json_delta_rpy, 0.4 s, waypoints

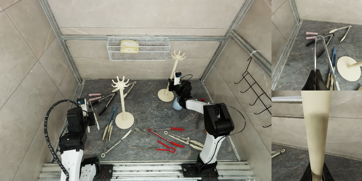R 562 -198 197, 96 24 -13, 24 -97 0, 18. L 249 341 245, 82 11 -56, 14 -99 0, 3. Camera -115 85 886, 64 -2 -77, -1 -100 1

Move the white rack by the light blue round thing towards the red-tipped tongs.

{"right": {"position": {"x": -0.2, "y": 0.0, "z": 14.0}, "rotation": {"roll": -0.5, "pitch": 1.4, "yaw": 0.0}, "grip": 0.00}, "left": {"position": {"x": 0.1, "y": -0.1, "z": -0.2}, "grip": 0.00}}
